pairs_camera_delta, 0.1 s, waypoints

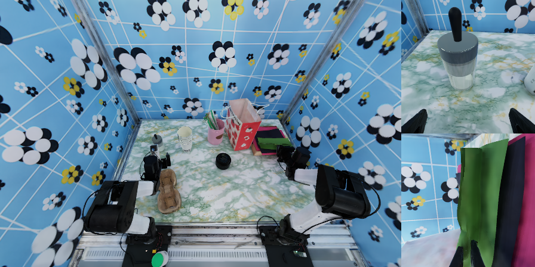R 474 77 842, 4 -51 86, -1 86 51, 8. L -246 129 827, -12 -45 89, 99 -9 9, 93. Camera 797, 0 -64 -77

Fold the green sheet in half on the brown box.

R: position x=-2 y=+10 z=+7 rotation rx=-0.5 ry=-0.2 rz=-0.1 grip=-2 | L: position x=+0 y=+0 z=+0
